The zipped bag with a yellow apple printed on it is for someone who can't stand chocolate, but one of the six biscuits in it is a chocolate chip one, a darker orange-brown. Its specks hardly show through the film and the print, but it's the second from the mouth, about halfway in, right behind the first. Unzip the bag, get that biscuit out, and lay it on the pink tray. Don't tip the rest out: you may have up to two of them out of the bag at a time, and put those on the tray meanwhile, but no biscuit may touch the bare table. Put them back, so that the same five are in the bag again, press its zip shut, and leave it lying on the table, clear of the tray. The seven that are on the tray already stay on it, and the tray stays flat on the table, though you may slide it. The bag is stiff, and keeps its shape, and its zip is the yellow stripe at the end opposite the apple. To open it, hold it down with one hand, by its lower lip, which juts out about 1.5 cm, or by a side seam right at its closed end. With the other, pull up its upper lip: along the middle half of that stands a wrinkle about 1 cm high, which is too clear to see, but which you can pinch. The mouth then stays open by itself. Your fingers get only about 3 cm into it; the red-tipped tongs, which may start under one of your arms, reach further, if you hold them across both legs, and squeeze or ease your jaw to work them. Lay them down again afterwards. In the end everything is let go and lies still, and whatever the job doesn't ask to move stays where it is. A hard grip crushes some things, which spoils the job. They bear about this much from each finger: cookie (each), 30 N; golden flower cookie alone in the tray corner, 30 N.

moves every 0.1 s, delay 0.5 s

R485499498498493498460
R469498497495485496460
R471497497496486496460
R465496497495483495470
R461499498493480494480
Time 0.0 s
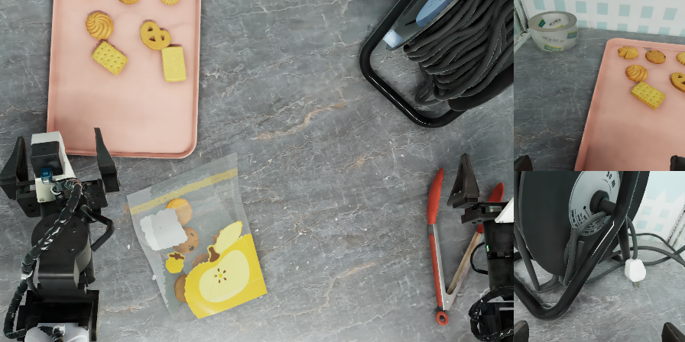C578 R629687274504517599599485499093 L472695279487537592599499514093

R468499499494484495494
R465498498494482495500
R461501496493480494500
R468500497494483495500
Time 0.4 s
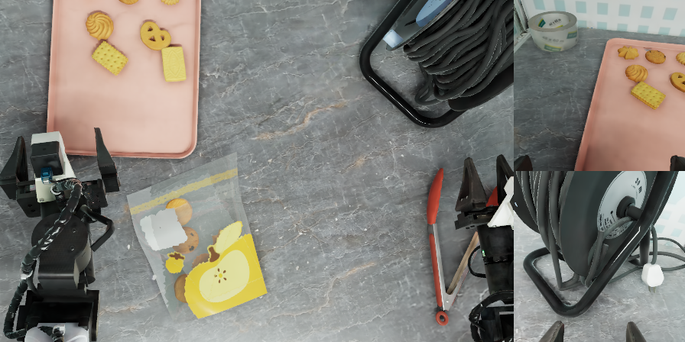C578 R622687272493520598598482511030 L472695279487537592599499514093

R464497496495482494500
R461498495494480494500
R467497496495483495500
R465496496495482495500
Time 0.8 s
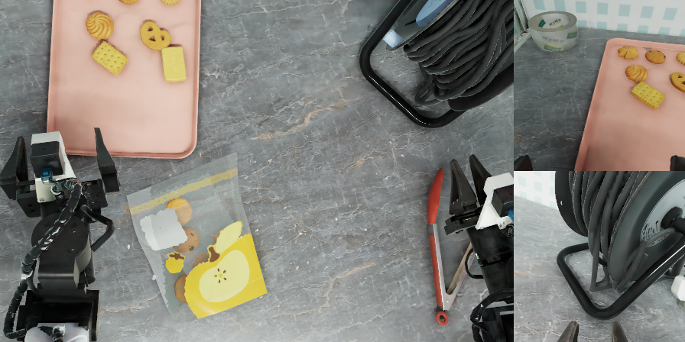C578 R611687271477526594593479529024 L472695279487537592599499514093

R462498495494480494500
R467497495495483495500
R464500495494481495500
R462506493492480494500
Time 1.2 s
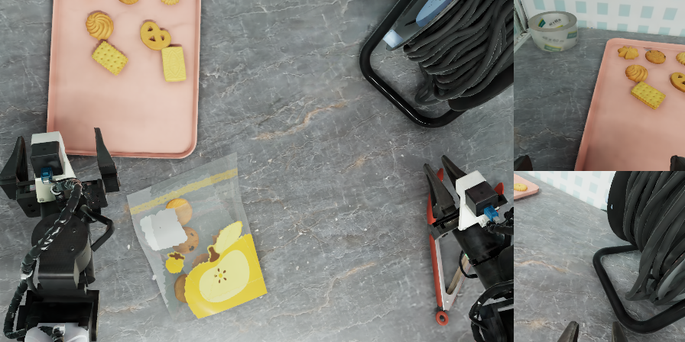C578 R600686271461533586585476547024 L472695279487537592599499514093

R468507494493483495500
R465505494493481494500
R463506493493479494500
R454506494492476493500
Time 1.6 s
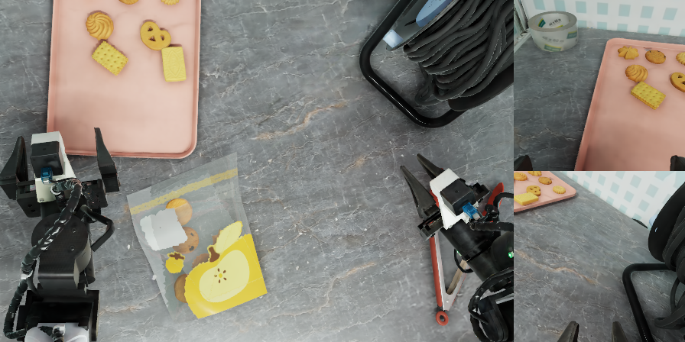C578 R591684270450537578575475561024 L472695279487537592599499514093

R451507492491474493500
R452509490490473492500
R453511489490473492500
R468510488492480494500
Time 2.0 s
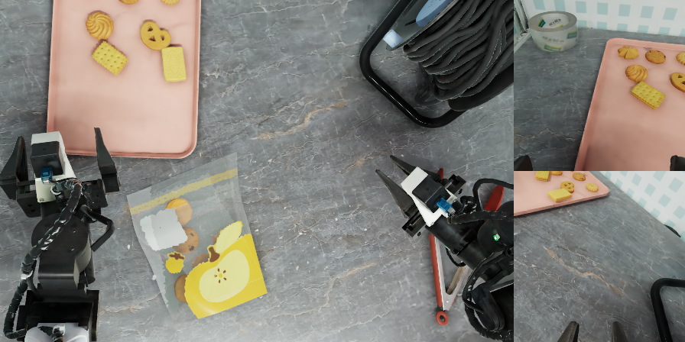C578 R581686269441544567564475573024 L472695279487537592599499514093

R468511487491480494500
R466512487490479494500
R471508490492482496500
R468509487491480495500
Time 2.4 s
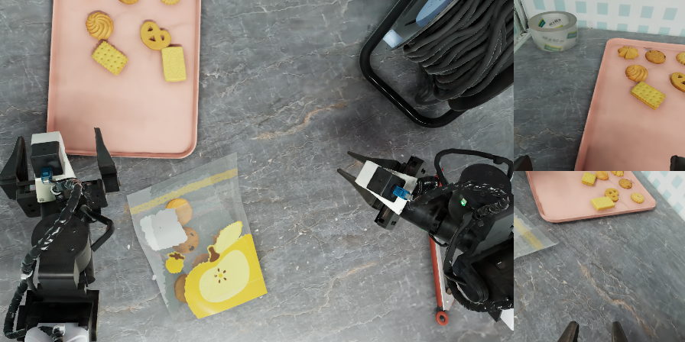C578 R566686270430552548542476587024 L472695279487537592599499514093

R467510485490478494500
R472507489492482495500
R470510485491481495500
R469512482489479493500
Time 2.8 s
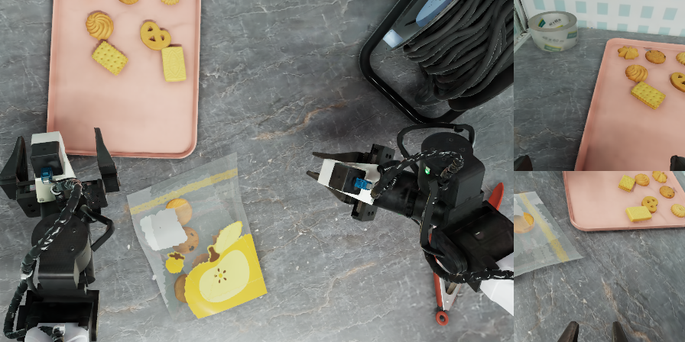C578 R553689269425559529521480596024 L472695279487537592599499514093

R474509487490483495500
R474510484490482495500
R480511480488482494500
R477509484489482495500
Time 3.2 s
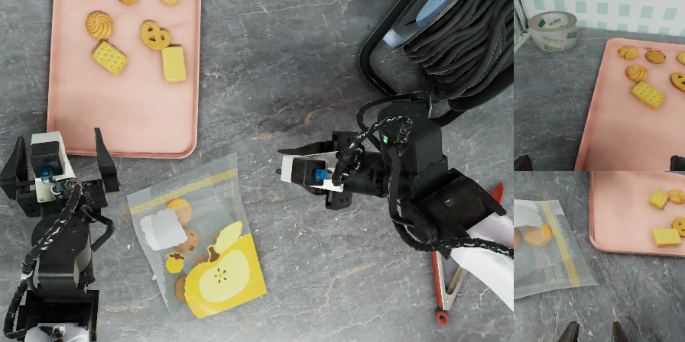C578 R544690269425564514504483599024 L472695279487537592599499514093

R485509482490487496500
R490509478489488495500
R492507481490489496500
R489504487491490497500
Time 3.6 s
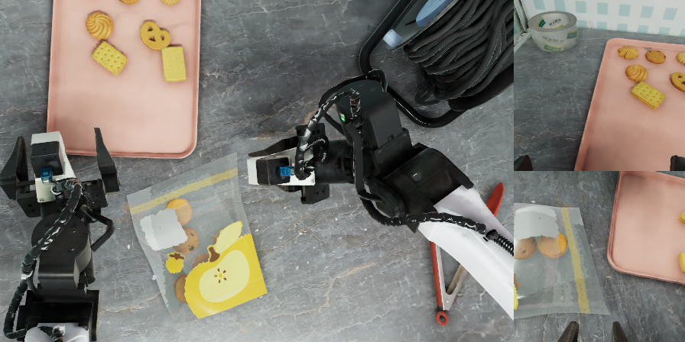C578 R534692269427568499487487598024 L472695279487537592599499514093

R491507485491491497500
R493508483490492497500
R493507483491492497500
R493506484491492497500
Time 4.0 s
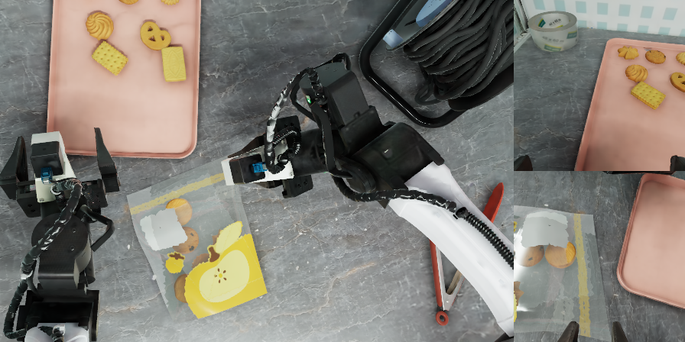C578 R529693268430571489476491597024 L472695279487537592599499514093

R493505485491492497500
R496506485491494498500
R500506484491496498500
R503506484491497498500
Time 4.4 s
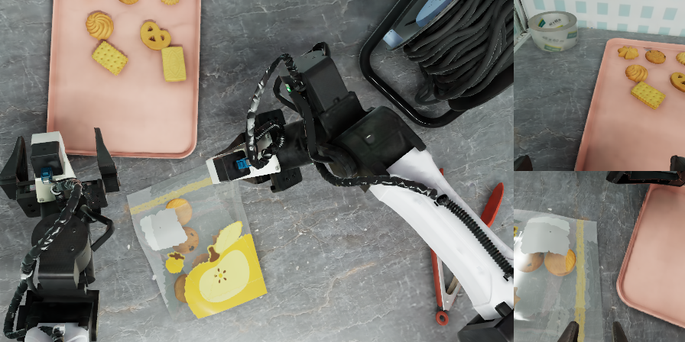C578 R525694268433572483469493595024 L472695279487537592599499514093

R502504486492497499500
R501504488493498499500
R500503489493498500500
R500503491495498500500
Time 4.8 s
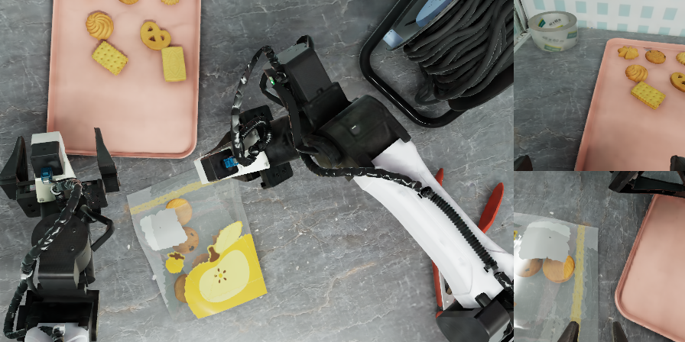C578 R523694268434573479465495593024 L472695279487537592599499514093

R500502493496499500500
R499500496
hold
hold
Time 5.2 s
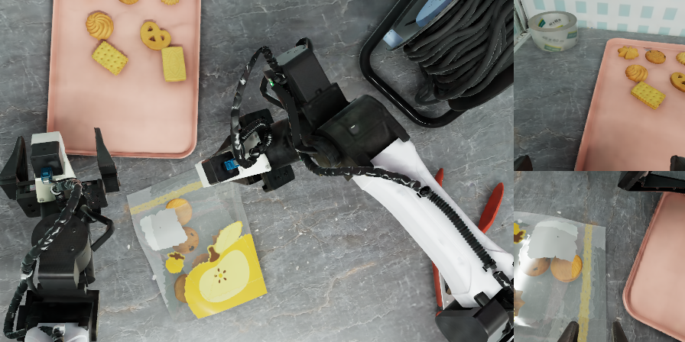C578 R523694267435573477464497593024 L472695279487537592599499514093

hold
hold
hold
R494514500
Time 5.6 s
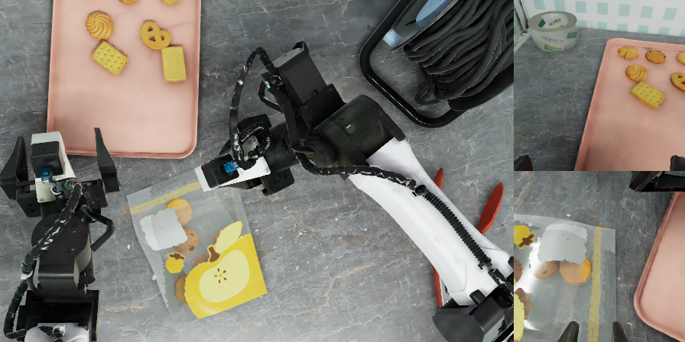C578 R523695264436572473463501593024 L472695279487537592599499514093

R489524500
R488527499
R489530499499502499500
R491527500500503499500
R492523502500503499500
R493520504501503500500
R496516504501503499500
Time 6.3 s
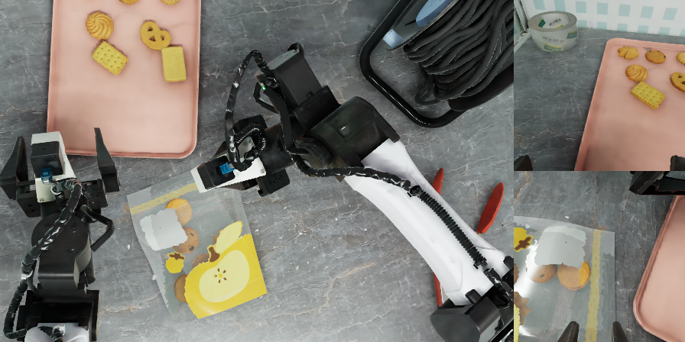C578 R521698264435571473462500592024 L472695279487537592599499514093

R498515503
R499514502
R500516502
R501518501
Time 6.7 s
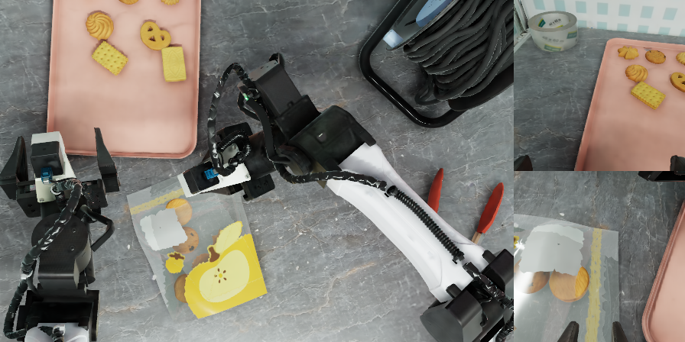C578 R518705263435571472462502593024 L472695279487537592599499514093

R502519501
R503518501
R502514501
R502511501
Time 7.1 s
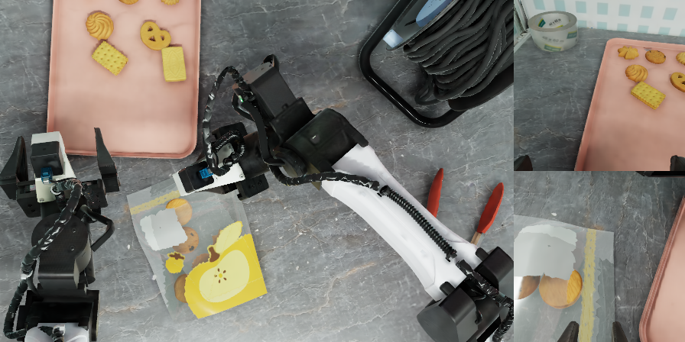C578 R517706263434570473463501593024 L472695279487537592599499514093

R503510501
R503510501
R503510501
R503510500
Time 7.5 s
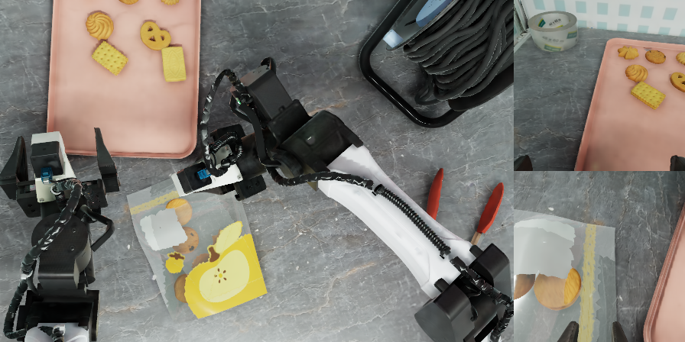C578 R517709263434571473463501593024 L472695279487537592599499514093

R503510500
R504509500
R505508499500501497500
R505508499499501497500
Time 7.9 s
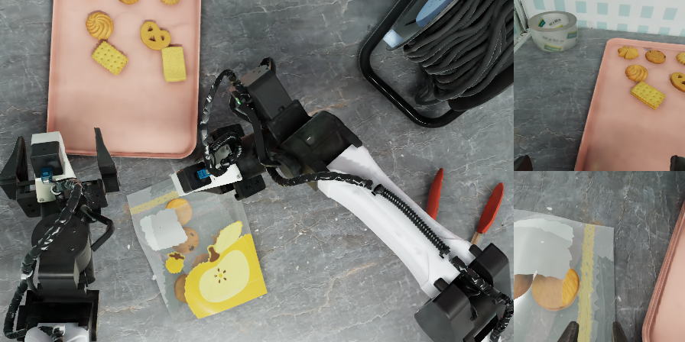C578 R516709264434570474463500593024 L472695279487537592599499514093

R505507498499500496500
R506506498499500496500
R506506498499500496500
R506506498499500496500
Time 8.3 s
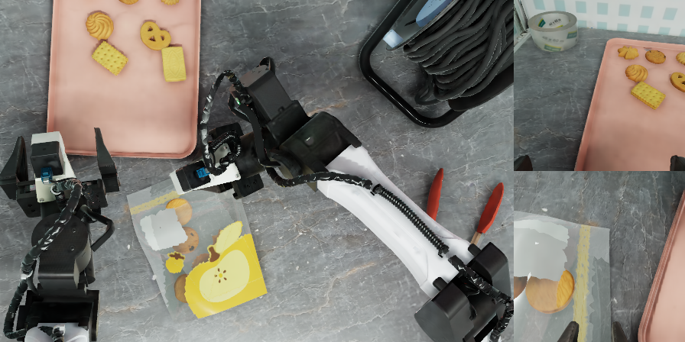C578 R516710264433569475464499593024 L472695279487537592599499514093

R506506498499500496500
R506506498499501496500
R505506498499500496500
R505506499500500497500
R505506499500500497500
R504506499
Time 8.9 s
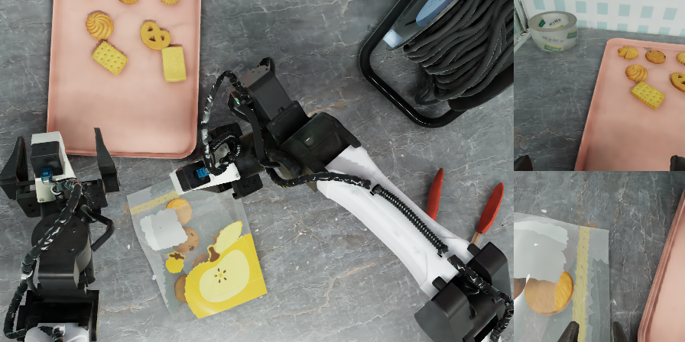C578 R515710264432569474464499593024 L472695279487537592599499514093

R504506499
R504505499
R504505499
R504506499
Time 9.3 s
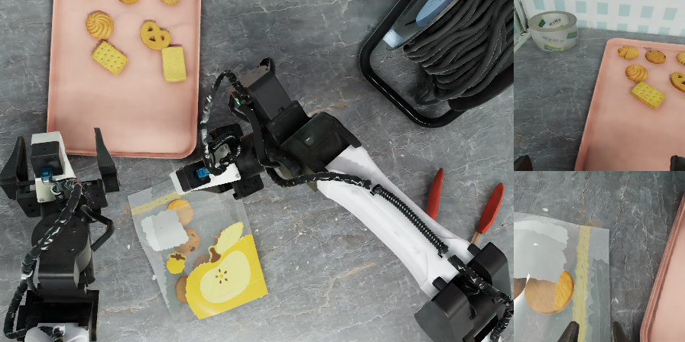C578 R516710264433570474464500593024 L472695279487537592599499514093

R504505499
R504505499
R504506499
R504503497500500497476 L500500500500500500460
R504500495500500497476 L500500500500500500460
R503499498501500498493 L500500500500500500460
R503499499 L500500500500500500469
R507498497501504499500 L500500500500500500479
R511497495501508499500 L500500500500500500494
R517495493501516499499
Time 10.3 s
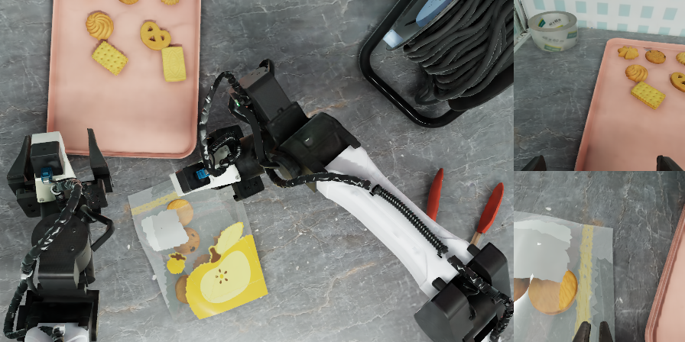C578 R516710263434570473464502593002 L472695279487537592599499514054

R519495495500522499499
R520495498501527500499
R519495503501530500499
R518495505502531501499
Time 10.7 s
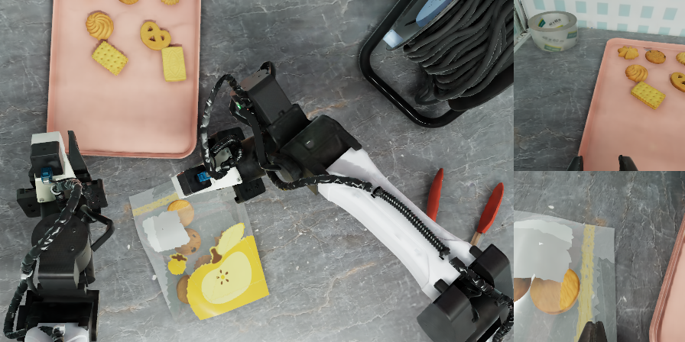C578 R517710262434571474464501593002 L472695279487537592599499514024

R517494507502532501499
R518494507502533501499
R518494507501533501499
R519494506500534501499 L505497490497502500500
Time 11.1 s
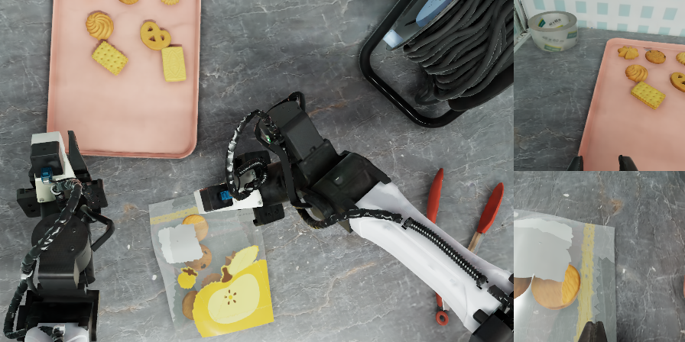C578 R525710256432572484480502598002 L472695279487537592599499514024

R519494506500534502499 L509494480495505500500
R520493506500534502499 L512490471493507500500
R520493505500534502499 L515493467491508501500
R519493504500533502499 L517501466488509501500
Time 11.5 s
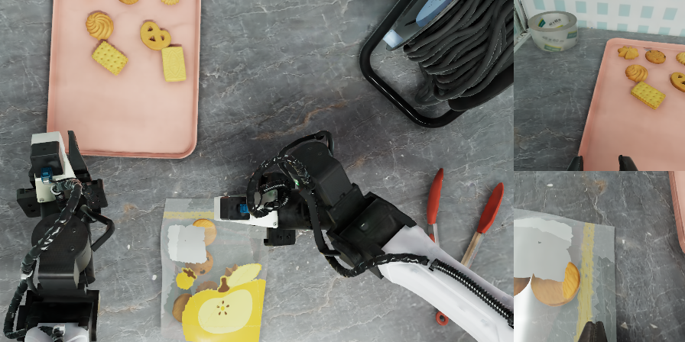C578 R532710252431572506509501600002 L472695279487537592599499514024

R518493503501533502499 L517509464485509502500
R518493503501533502499 L517512464484509502500
R517493503501533502499 L518513464484509502500
R516493502501533503499 L520513466484509502500
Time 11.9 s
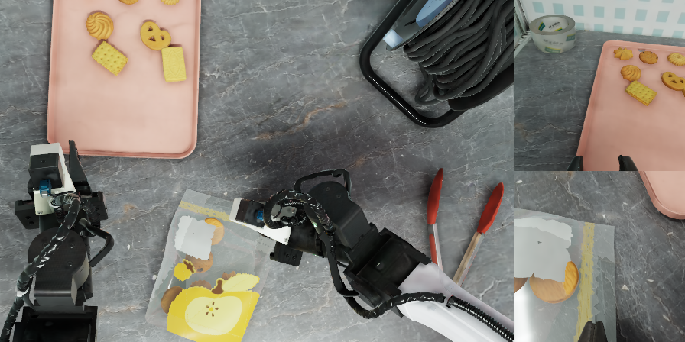C578 R537710251436573525537500593002 L474688274491537592599499511024

R516493502502532503499 L521512468484509502500
R516493501502532502499 L523509471485508502500
R515493500502532502499 L524504475487507502500
R513493498502531502499 L526502478488507501500
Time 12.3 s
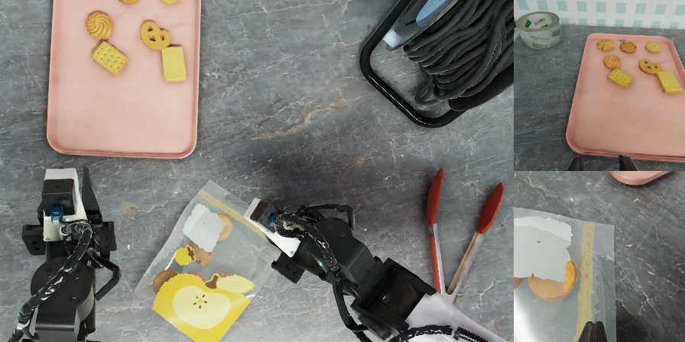C578 R542710249446573542561500579002 L480686264498544590600500502024

R512493497501531502499 L524502480489505501500
R508493497501529503499 L523502483490503501500
R505493498501526503499 L520501486492502501500
R504493501501523504499 L515500490494500501500
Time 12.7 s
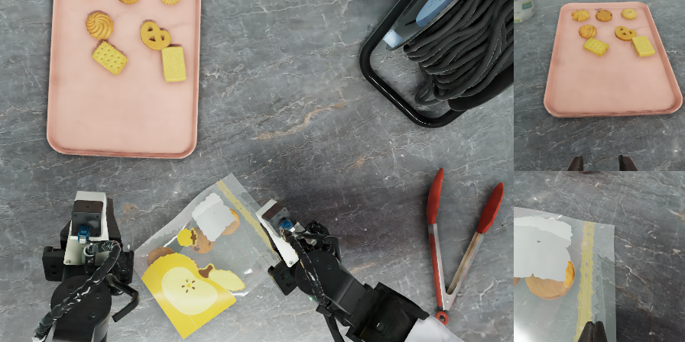C578 R545710248461573556582499558002 L488688255508556583599501490024

R503494502501519503499 L510500493495499501500
R501494502501516503499 L508499495496499501500
R499494502501513503499 L507497497497499501500
R499495501501511503499 L506496498497499500500
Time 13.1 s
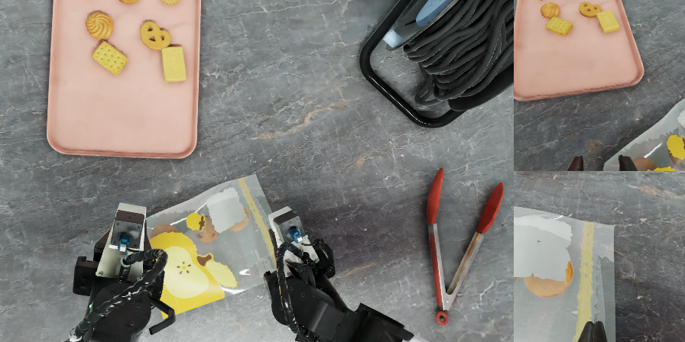C578 R547710245478573565594498534002 L499689249515564576598501480024

R498495501501509503499 L506496498
R497495501501509503499 L506496498498499500500
R496495502501507504499 L505496499
R495496501501509503499 L501495501
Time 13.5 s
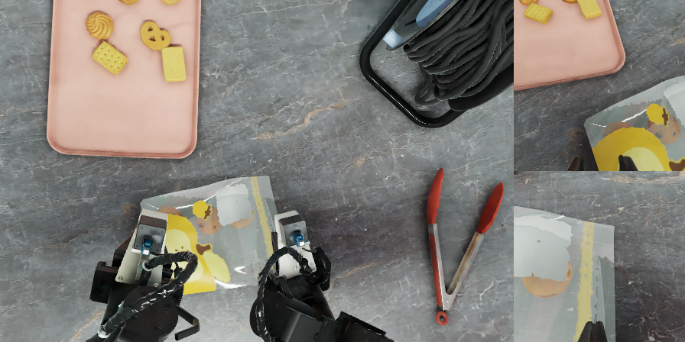C578 R548710244489573568598498518002 L503691247517568572597501477024

R494497500501511503499 L499495502
R494497500500509504499 L499495502
R495497500500505504499 L499494502
R496497500499502504499 L499494502
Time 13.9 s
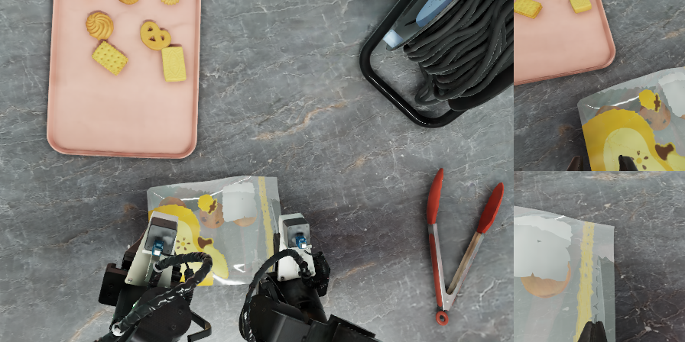C578 R549710244495572569599497510002 L505691245518570570597500475024

R494498500499501504499 L499495502
R493498500498500504499 L499497502
R493498500498500504499
R493498500498499504499
